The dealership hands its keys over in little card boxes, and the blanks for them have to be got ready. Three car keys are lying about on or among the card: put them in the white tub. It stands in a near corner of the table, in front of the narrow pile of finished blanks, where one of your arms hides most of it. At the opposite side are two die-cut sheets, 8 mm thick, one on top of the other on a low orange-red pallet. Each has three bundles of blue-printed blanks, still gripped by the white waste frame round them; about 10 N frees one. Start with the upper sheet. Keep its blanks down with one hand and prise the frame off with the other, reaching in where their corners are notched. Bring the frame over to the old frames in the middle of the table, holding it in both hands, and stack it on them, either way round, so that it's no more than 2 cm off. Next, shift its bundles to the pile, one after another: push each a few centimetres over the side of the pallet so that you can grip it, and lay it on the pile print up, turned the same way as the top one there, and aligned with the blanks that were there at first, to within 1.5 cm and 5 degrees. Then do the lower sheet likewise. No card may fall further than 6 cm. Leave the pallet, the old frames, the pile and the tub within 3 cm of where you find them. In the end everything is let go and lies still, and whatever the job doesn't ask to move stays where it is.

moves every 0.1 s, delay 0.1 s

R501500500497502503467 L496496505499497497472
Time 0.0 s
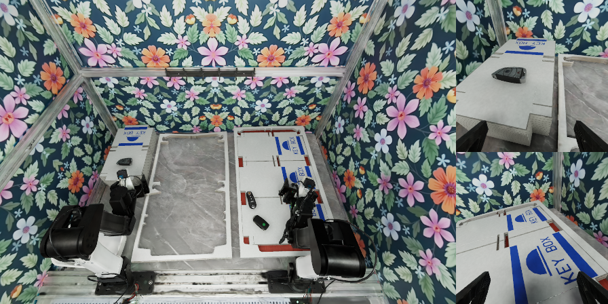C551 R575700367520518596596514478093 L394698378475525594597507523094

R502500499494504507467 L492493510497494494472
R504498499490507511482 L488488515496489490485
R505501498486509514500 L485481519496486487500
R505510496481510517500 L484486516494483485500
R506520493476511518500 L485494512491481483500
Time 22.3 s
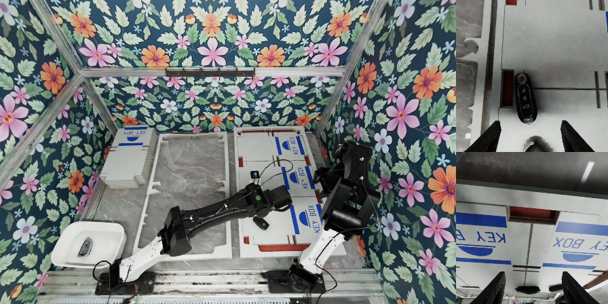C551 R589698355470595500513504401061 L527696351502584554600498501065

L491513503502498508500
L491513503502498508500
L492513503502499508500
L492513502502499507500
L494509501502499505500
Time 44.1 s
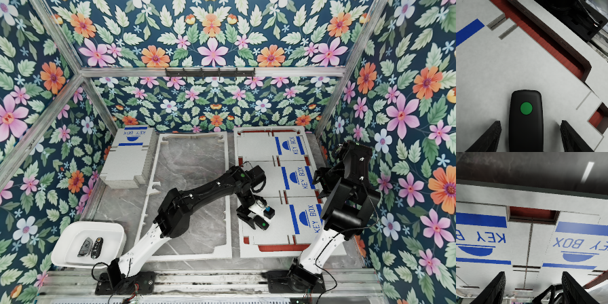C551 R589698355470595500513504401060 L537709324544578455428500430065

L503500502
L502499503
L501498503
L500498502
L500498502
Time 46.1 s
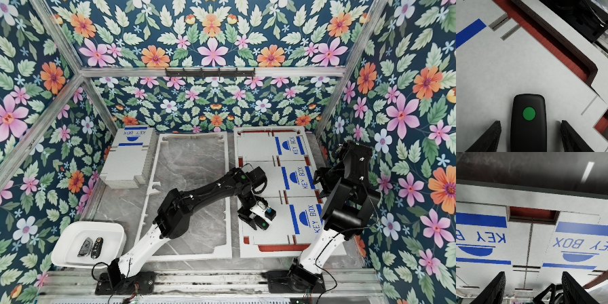C551 R589698355470595500513504401060 L538710325545578457429502429047

L500499499499500500465
L500498498498500500479
L500498498499500500480
L500498498499500500480
L497489501
L494481504
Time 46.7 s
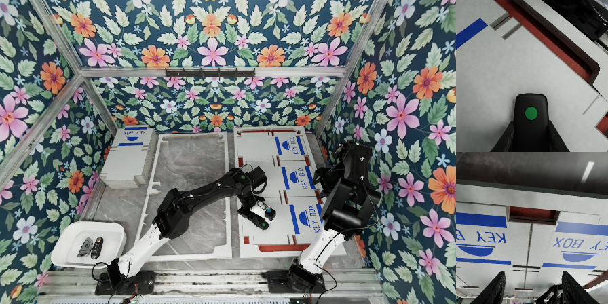C551 R589698355470595500513504401060 L537710324545578457429502429033

L490470508
L487464513
L478467512500499498490
L471472510499498499490
L463477505499497499490
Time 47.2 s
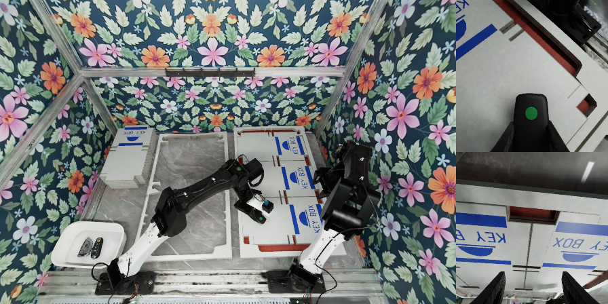C551 R589698355470595500513504401060 L531700328544579458432499427033

L461478504500496498490
L460481504501495497490
L464483507503494495490
L465486508503492495490
L465488508503491496490
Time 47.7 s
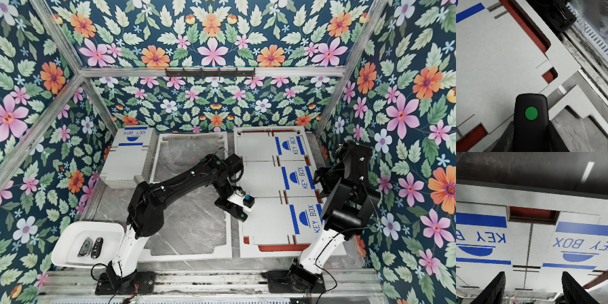C551 R589698355470595500513504401060 L514695328545579459438494422033

L465491508503490497490
L464492507503488498490
L463496506503486499490
L462497506502485499490
L462499507502484500490
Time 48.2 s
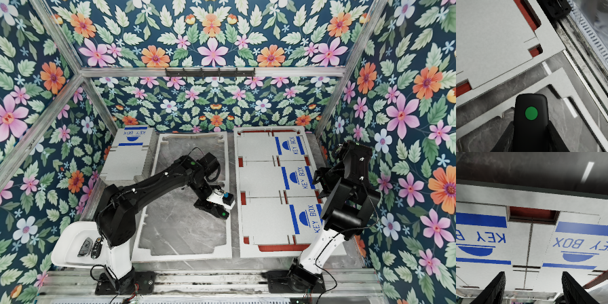C551 R589698355470595500513504401060 L497692328549580466451493413033

L462500507502484500490
L462501505502483501490
L462501504502482501490
L462501504502481501490
L461501504502481502490
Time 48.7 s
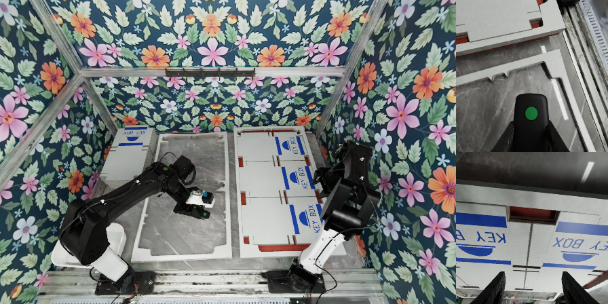C551 R589698355470595500513504401060 L477692329553582479474492404033

L460502503501480502490
L460502502501480503490
L459503500500479503490
L459503499500479504490
L458504497499478504490
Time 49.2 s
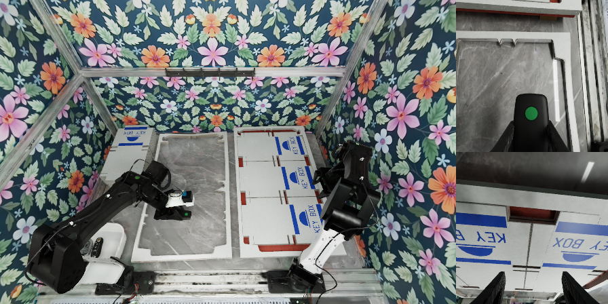C551 R589698355470595500513504401060 L461692329554584493499492400033

L457505495498478505490
L457505494498478505490
L457505493497478505490
L457506491497478505490
L456506490497477505490
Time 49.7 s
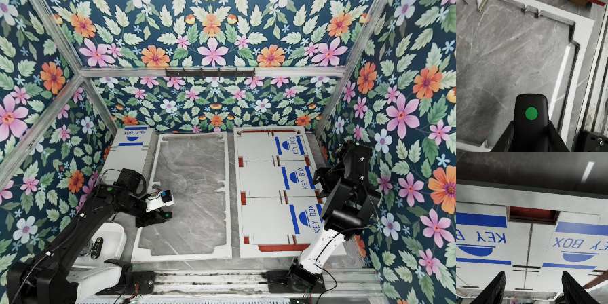C551 R589698355470595500513504401060 L443692328549587508530492405033

L457506488497477505490
L457506488496477505490
L458506487496478505490
L458507487496478505490
L459508486496479505490
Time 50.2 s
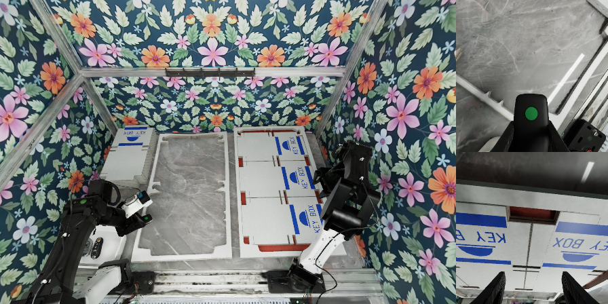C551 R589698355470595500513504401060 L424693325539590522562492422033

L460509485497480505490
L460511485497480505490
L461512485497481505490
L461512485497481505490
L461513485497482506490
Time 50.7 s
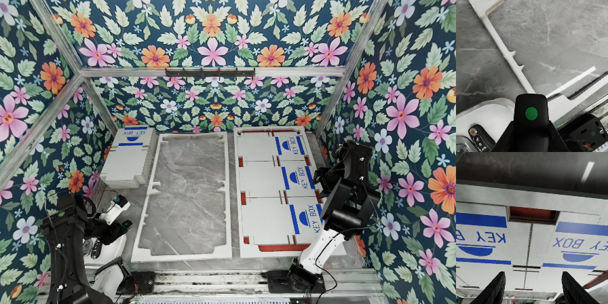C551 R589698355470595500513504401060 L405696320524592530586494449033

L461513485497481506490
L461513485498481506490
L461514487499482507490
L461515489499483507490
L467521492499487506490
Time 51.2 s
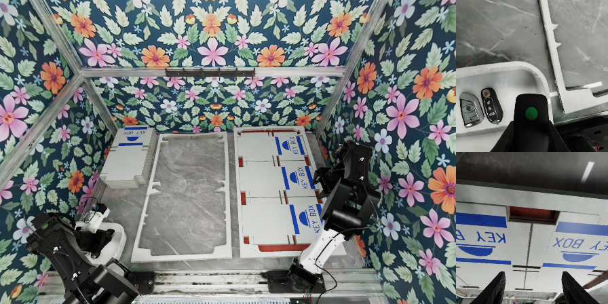C551 R589698355470595500513504401060 L390700314510594531598497479033

L471526494499489506490
L479533498499494505490
L484535500500497504490
L486529503501498504490
L487524504501499504490
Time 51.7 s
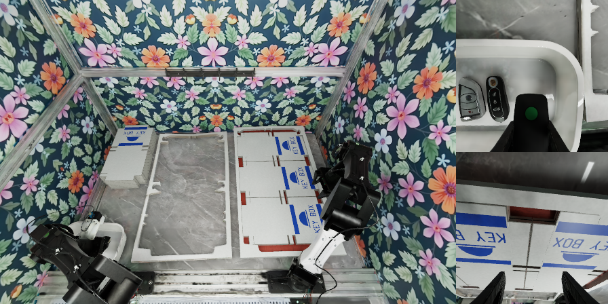C551 R589698355470595500513504401060 L384712310504595530600498491033

L487520504502499505490
L489518504502499504490
L491516503501499503490
L491513503
L492512503
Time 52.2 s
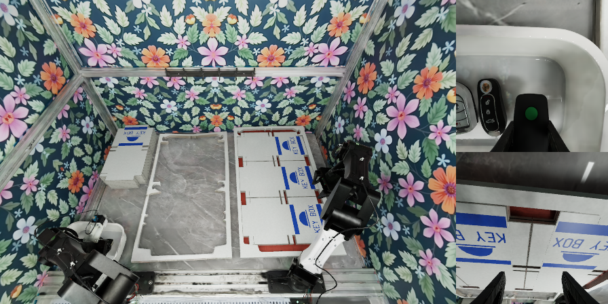C551 R589698355470595500513504401060 L383718311503595530600500491033

L493512502
L494512502
L495512501
L495509501
L495507501
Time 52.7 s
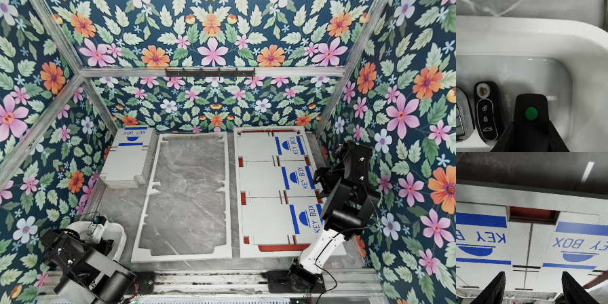C551 R589698355470595500513504401060 L382722311502595530600500491033

L495505501
L495504501
L496504501
L497504500
L497503500
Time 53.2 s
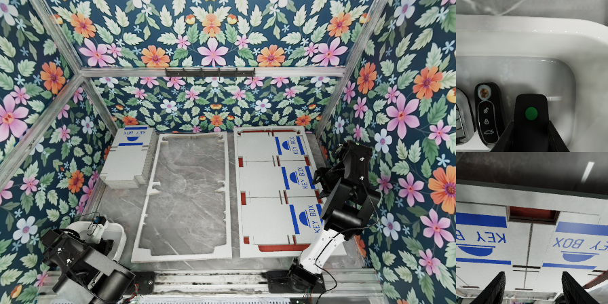C551 R589698355470595500513504401060 L381723311502595531600501491033

L498502500
hold
hold
hold
hold
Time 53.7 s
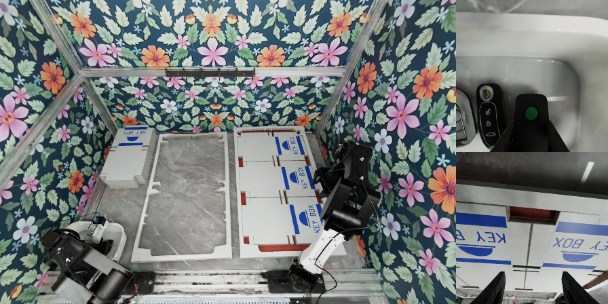C551 R589698355470595500513504401060 L381723311501595531600502492033

hold
L501500500500500500514
L501500500500500500511
L501500500500500500509
hold
hold
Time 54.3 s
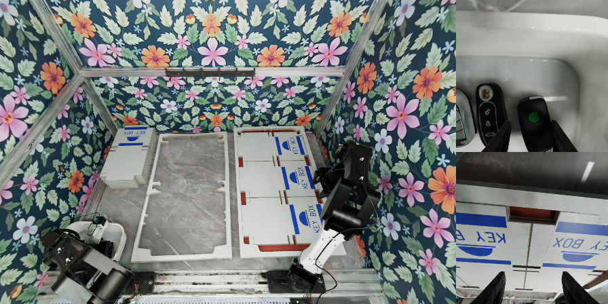C551 R589698355470595500513504401060 L381723311501595531600502492044

hold
L500490500
L499481500
L498468501
L497458501
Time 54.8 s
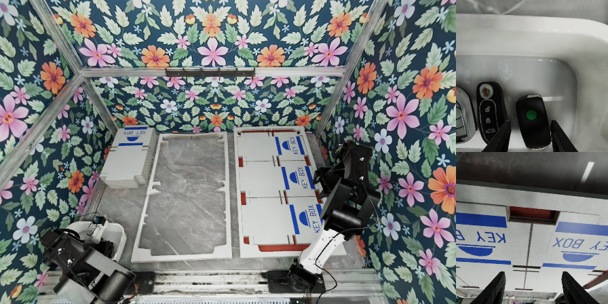C551 R589698355470595500513504401060 L381721311500595531600502492044

L502457502
L509460502
L520470506499501496492
L527476510498500496492
L533484514499499497500
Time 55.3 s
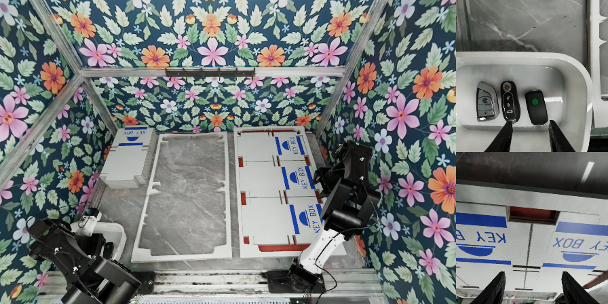C551 R589698355470595500513504401060 L382707314499595532599504490038

L535488517499497498500
L534490519500494499500
L534493520499492499500
L531494520499490499500
L529494522501488500500
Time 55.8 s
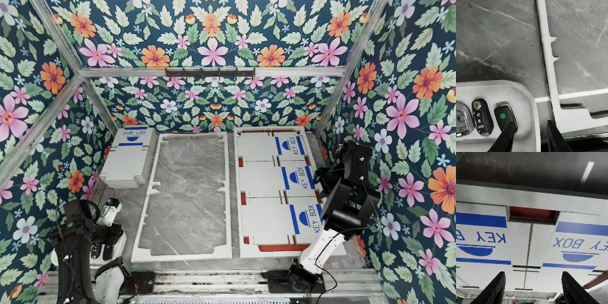C551 R589698355470595500513504401060 L401703322504595531598502482036

L527494524502487501500
L527493527503487501500
L528493529504488501500
L529490532506488501500
L531488534508489501500
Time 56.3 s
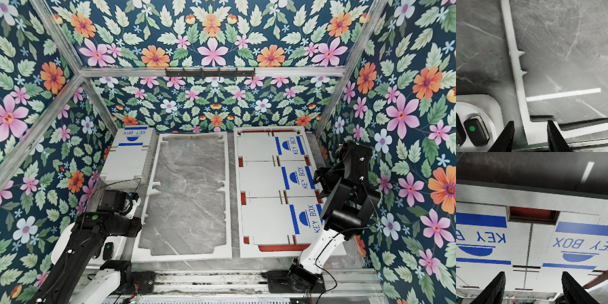C551 R589698355470595500513504401060 L416705327503596527599502484036

L532487535508489501500
L533488535509490500500
L535489534508491500500
L537488533509492500500
L539488532509492499500
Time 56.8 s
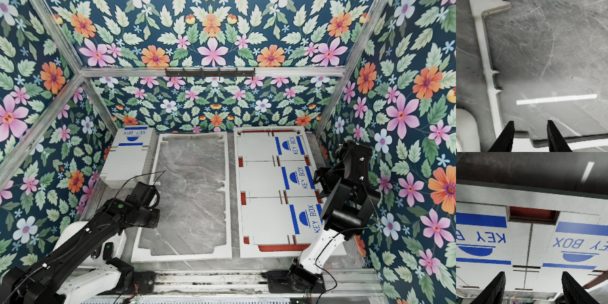C551 R589698355470595500513504401060 L430705335500596528599503488036

R490502500 L539489531509493499500
R481504500 L539489530508493499500
R469506499 L540490529508494499500
R460503502 L542490528508494499500
R458500504504501498500 L542491526508495500500
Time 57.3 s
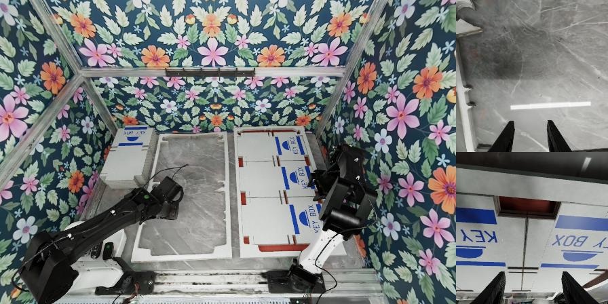C551 R583702353469595496514500401060 L445704342499595531600504491036

R458500506505502498500 L542491526507495500500
R459502507505503499500 L542492525507495500500
R459504507504504500500 L542492523507495500500
R458504507504504500500 L543493521507496500500
R458504507504504500500 L543493520507496500500
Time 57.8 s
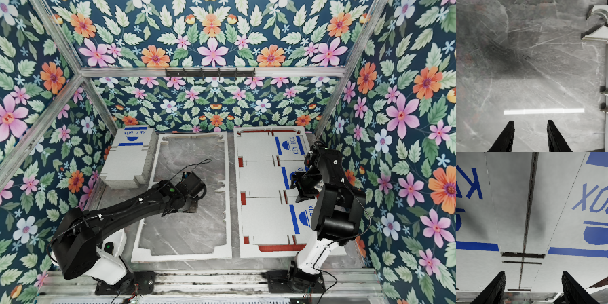C551 R564705353471595495516500401060 L464703349499594535600503494036

R457503506504504501500 L542494519506496500500
R457503507504504501500 L541495518506496501500
R457503506504504501500 L540496516505496502500
R457504506504504501500 L540497514505497503500
R461503506504505501500 L539499512505497503500
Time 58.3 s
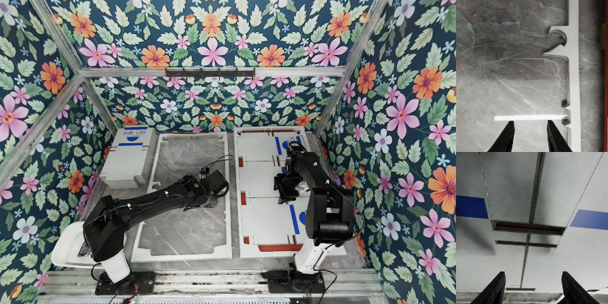C551 R548708353471596496517501401060 L480702354500592538600502495036

R465501506504505501500 L539500511505497503500
R478499506504505501500 L538501510505496503500
R488497505503504501500 L536502510504496503500
R496496504503503501500 L524502507504497504500
R497495503503502501500 L518502506503497504500
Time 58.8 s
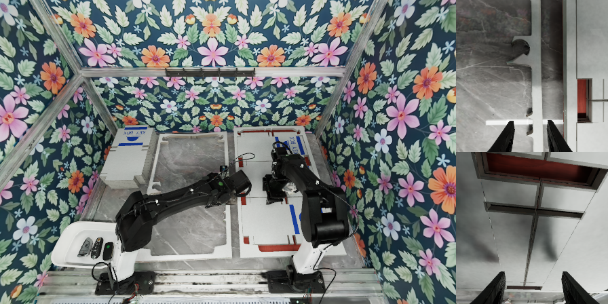C551 R538710353471596497514501401060 L500702358501591542600500497036

R498495503503501501500 L515502505503498504500
R498495503503501501500 L517501506504498504500
R498496502 L515503504504498504500
R499498501 L508503503503499504500
L506503503503499504500
